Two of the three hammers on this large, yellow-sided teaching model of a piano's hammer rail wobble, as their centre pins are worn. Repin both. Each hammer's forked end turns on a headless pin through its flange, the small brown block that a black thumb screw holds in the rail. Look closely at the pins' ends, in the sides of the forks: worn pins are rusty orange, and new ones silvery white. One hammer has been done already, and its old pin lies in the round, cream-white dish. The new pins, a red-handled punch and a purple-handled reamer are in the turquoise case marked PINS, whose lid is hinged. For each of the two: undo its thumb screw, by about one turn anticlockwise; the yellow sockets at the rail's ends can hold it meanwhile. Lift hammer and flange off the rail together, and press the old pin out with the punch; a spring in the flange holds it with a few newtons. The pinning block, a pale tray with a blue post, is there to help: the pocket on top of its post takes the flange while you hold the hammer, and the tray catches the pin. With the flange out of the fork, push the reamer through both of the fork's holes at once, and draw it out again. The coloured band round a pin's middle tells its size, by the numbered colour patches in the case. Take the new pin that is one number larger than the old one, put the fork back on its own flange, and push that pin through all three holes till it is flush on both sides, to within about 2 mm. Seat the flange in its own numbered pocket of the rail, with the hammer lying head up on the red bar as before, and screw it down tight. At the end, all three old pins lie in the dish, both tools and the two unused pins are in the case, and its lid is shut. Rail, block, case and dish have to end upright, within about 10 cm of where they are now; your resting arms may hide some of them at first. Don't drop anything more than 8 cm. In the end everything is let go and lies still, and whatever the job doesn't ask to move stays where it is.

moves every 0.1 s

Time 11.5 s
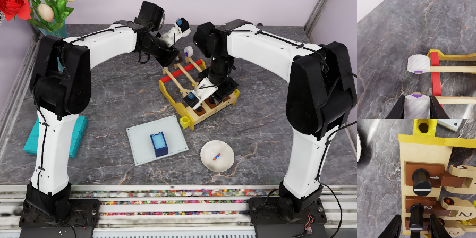C559 R528657362502600501445500583037 L500655405556574537555500416029

R497503499499576502500
R497503499500580502500
R497503500500582502500
R496503500500583502500
R496503500500584502500
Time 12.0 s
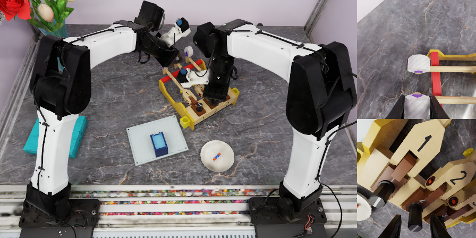C559 R529657362502600501534499594037 L500655405556574537555500416029

R496503500500584502500
R496503500500584502500
R496503501500584502500
R496503501500584501500
R497503502501584501500
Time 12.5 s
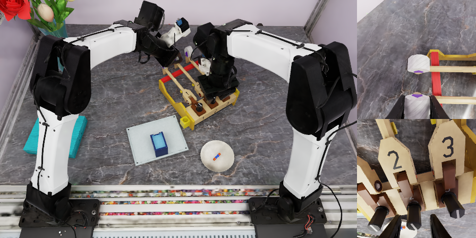C559 R529657361502600499597499524037 L500655405556574537555500416029

R497503503501584501500
R497504504501585501500
R497504504501585501500
R497504504501584500500
R498504504502583500500
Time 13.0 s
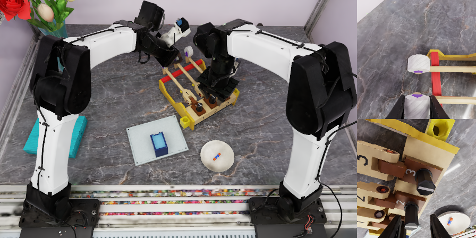C559 R528657361500600498574499433037 L500655405556574537555500416029

R498504505502582500500
R498504505502568500500
R499504505502554500500
R499504505502535499500
R499504504501521499500
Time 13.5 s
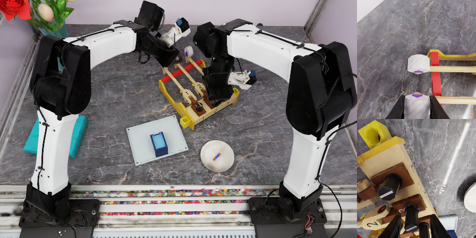C559 R528657361499600499516499401037 L500655405556574537555500416029

R499504504501512499494
R499504504501507499494
R499504504501504499488
R499504504501503499488
R500504504501502499488
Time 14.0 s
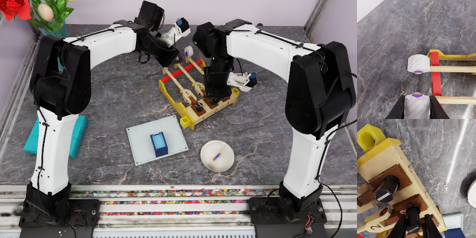C559 R527657362499600499508499400021 L500655405556574537555500416029

R501503503501501499488
R502501501501500499490
R502501500500500499491
R502501499500500499491
R502501499500500499494
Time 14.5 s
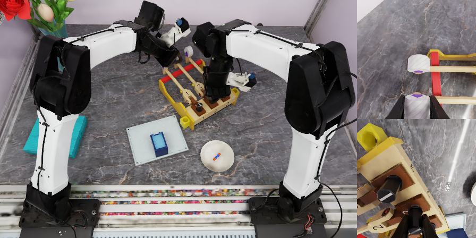C559 R527657362499600500507500400016 L500655405556574537555500417029

R502501499500499499504
R502501499
R502501499
R502501499
R502501499
R502501499
R502501499
R502501499
R502501499
R502501499
R502501499
R502501499
R502501499
hold
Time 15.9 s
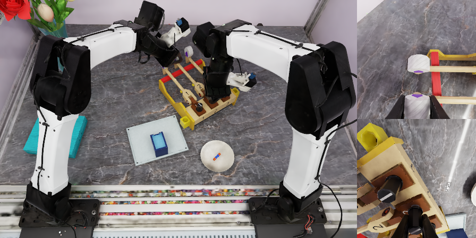C559 R527657362499600501508501400016 L500655405556574537555500417030

hold
R501501499499486499500
R501501499499472499500
R501500499500451499500
R501500499500436498500
R501500499500427498500
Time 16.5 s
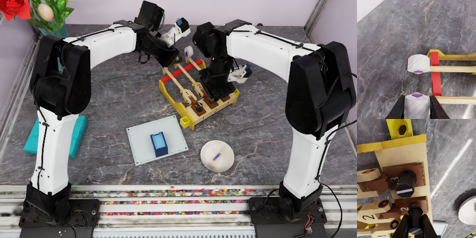C559 R527657362499600500550501414016 L500655405556574537555500417030

R501500500500423499500
R501500500500421499500
R500500500500420499500
R499500500500420499500
R499500501500420499500
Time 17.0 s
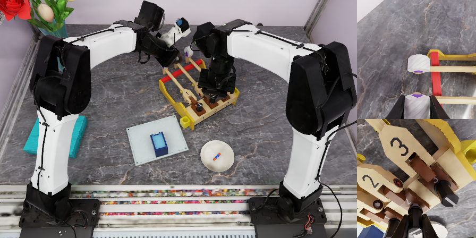C559 R528657362500600500598500480016 L500655405556574537555500417030

R499500501499420499500
R499500501499420500500
R499500501499420500500
R498499500499420500500
R497499500499419500500
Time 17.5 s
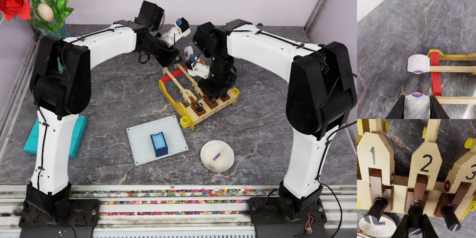C559 R528657362501600501565499576016 L500655405556574537555500417030

R497499500498420500500
R498499499498421500500
R498498498498423500500
R498496497497436501500
R499493496497448500500
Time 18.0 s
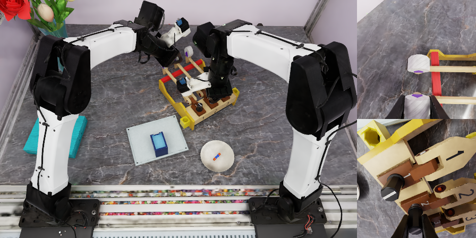C559 R528657363501600502483499598016 L500655405556574537555500417030

R499490496497457500500
R499487495497461500500
R500484495496463500500
R500482495496463500500
R499480495496465501500
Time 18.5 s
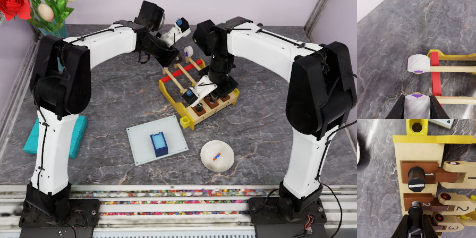C559 R528655363502600502439499580016 L500655405556574537555500417030

R499481494496466501500
R498481495497472501500
R497480496498476502500
R497482496498484502500
R497485496498491502500
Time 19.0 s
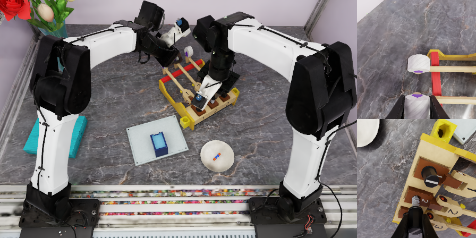C559 R528652363503600502418501558016 L500655405556574537555500417030

R497486496498496502500
R496487496498498503500
R496488496498499503500
R496488497498500503500
R495490497498500504500
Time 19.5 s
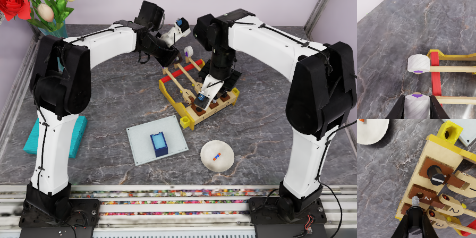C559 R529650362505600501417503555016 L500655405556574537555500417030

R494493499499500504500
R493497501500500505500
R493498502501500504500
R494498502501501504500
R495498503501501503500
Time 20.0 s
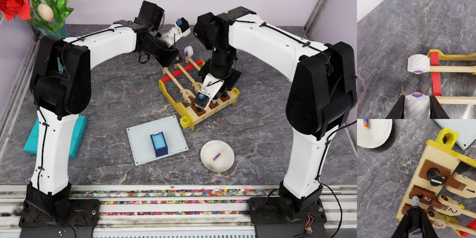C559 R529649361503600499417503555016 L500655405556574537555500417030

R496499503
R497499504
R499499503
hold
hold
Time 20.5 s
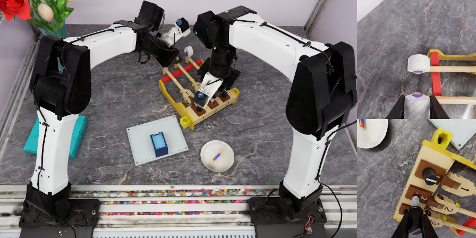C559 R528649362501600500417500555016 L500655405556574537555500416030

hold
hold
hold
R506495500500507499500 L500500500500500500518
R512489500499514498500 L500500500500500500518
R521479506501527499500 L499494496498500500512
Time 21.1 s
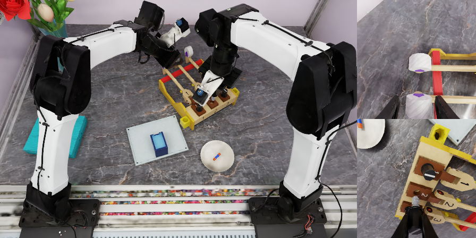C559 R529647363500600501421500562016 L500655405555575537555501417046

R528471511502538499500 L499488493496500501500
R532472516503546499500 L499476493496500500500
R534474518504551500500 L500463496
R534485519503553500500 L491458490498498499494
R535494521503554500500 L481456482496495500494
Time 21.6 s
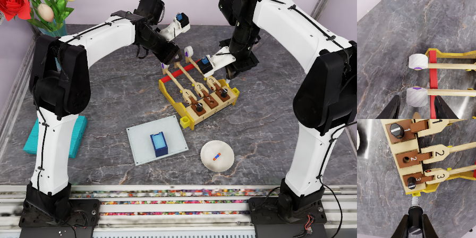C559 R541638372499600506469493595016 L498650403553578534556498417043

R532510523501550499500 L460463465492490502492
R530525524500547499500 L444469453490486502495
R519540517497531498500 L433481442487484504500
R509549510495517497500 L432488441486483504500
R503547500494507496500 L434494440486483505500
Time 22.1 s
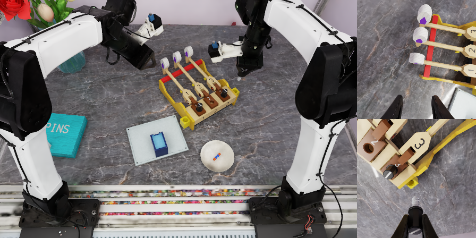C559 R550645378501600505513495599016 L475642385542585531569492428037

R502541495494502496500 L435498438485483506500
R502528496496501497500 L435498437485482506500
R501518498498500497500 L435497436486482506500
R500513500498500497500 L435497436487482506500
R501513499498499497500 L436498435487483507500
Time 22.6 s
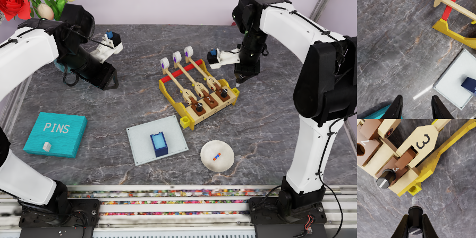C559 R550651378502600503515497599016 L448641363527593525584489447037

R501513498497499497500 L437502437488483507500
R501512498497499497500 L437506437488483508500
R501512497497499497500 L438512437489484508500
R500508497 L439514439490485508500
R500504497 L440518441492486508500
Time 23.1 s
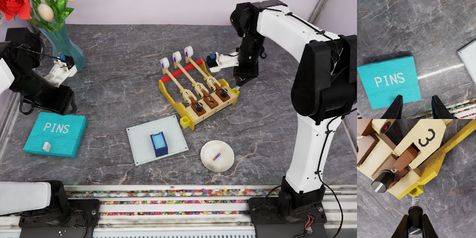C559 R551654377504600500515499599016 L421644341512597519596494472037

L441520444493487509500
L449523452495489508500
L456524461497491507500
L476526474497496503500
L491525484498499501500
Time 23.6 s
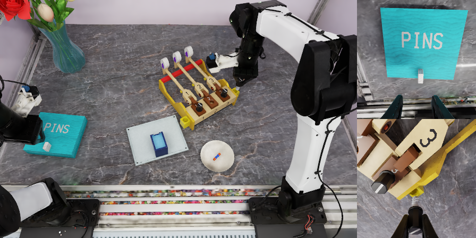C559 R551654377505600500515499599016 L402653324501599513600500490037

L500516494
L501508498
L500502500
hold
L502501498
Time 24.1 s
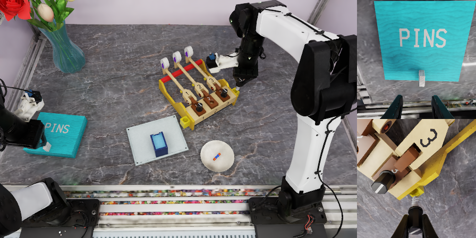C559 R551654377505600500515499599016 L401656324501599513599501489037

L502501498
L502501499
hold
hold
hold
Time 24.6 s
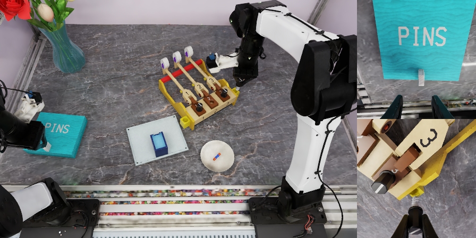C559 R551654377505600500515499599016 L402656323500599513599501489037

hold
R497500501501500501500 L502505505502499499500
R495501501 L502510509504499499500
R494503501502499502500 L502516509503499500500
R493504501502499502500 L502519508
R495507502502499502500 L503520504501500499500
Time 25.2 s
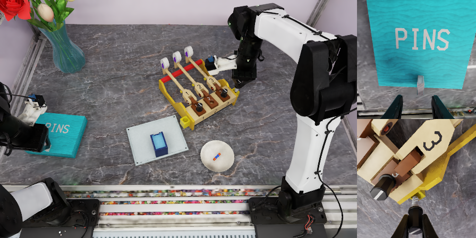C559 R550656376505600500514499599016 L402661324501599515600501490037

R495508504503500502500 L504520500498500498500
R496510504502500502500 L503513500
R498513503 L502507502
R499511501 L501502503
R499511499500500501500 L501502502
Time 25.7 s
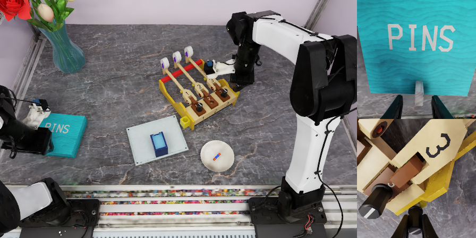C559 R549661377504600501513498599016 L403665323502599514600500490037

R499506500 L502502501
R499502501 L503502501
L502502501
hold
hold
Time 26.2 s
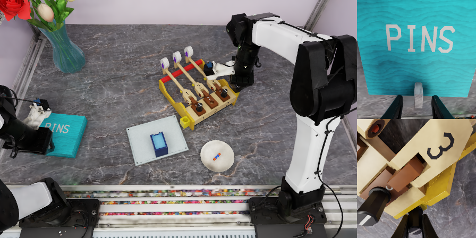C559 R549662377504600501513498599016 L403666323502599513600499490037

hold
hold
R499500499499500501517 L500499500500501500492
R499500499499500501517 L500499500500501500492
R499500500499500501512 L500499500500500500484
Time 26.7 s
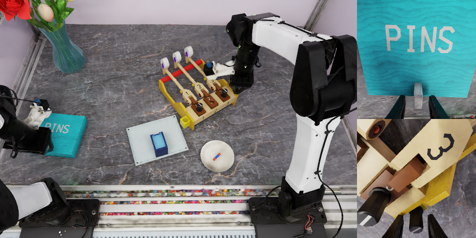C559 R549662377503600501513498599031 L403666324503599513600499490027

L500499500501500501484
L500499500501500501485
L500499500501500501489
L500499500500500501491
L499499500500500501492
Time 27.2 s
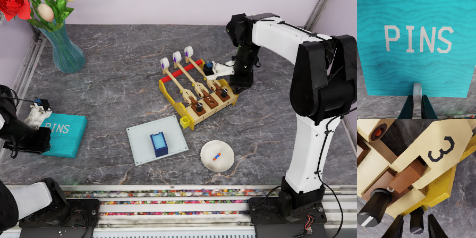C559 R549662376503600501513499599032 L403666324502599513599499490010

L499499500500500500495
L499500500500500500495
R501491497499501499500
R502484493497501499500
R496473496499505501500
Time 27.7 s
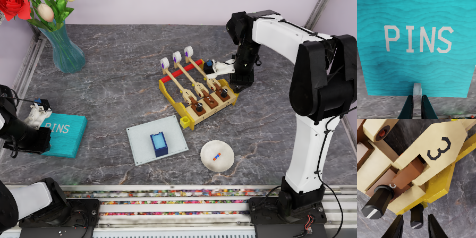C559 R549659376503600500514500599032 L403666324502599513599499490009

R490466501502510503500
R469458514510521509500
R449452524516531515500
R430457534520538522500
R420464542523543528500
